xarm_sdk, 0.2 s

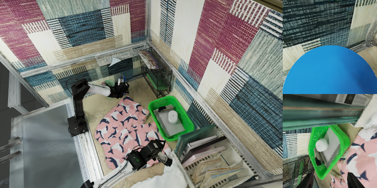R 441 -215 233, 79 18 -59, -53 -29 -80, 53. L 436 437 152, 42 85 -33, 89 -46 -3, 61. Camera 199 -425 1152, 27 54 -80, 90 -44 0
right.set_servo_cartesian([441.3, -214.9, 233.2, -126.6, -7.6, -71.6])
right.set_gripper_position(477)
left.set_servo_cartesian([436.5, 437.5, 151.8, -175.1, -70.9, 58.2])
left.set_gripper_position(554)

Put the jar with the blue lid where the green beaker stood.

right.set_servo_cartesian([441.4, -214.7, 233.1, -126.7, -7.6, -71.6])
right.set_gripper_position(481)
left.set_servo_cartesian([437.9, 437.0, 153.4, -176.6, -70.9, 59.8])
left.set_gripper_position(714)
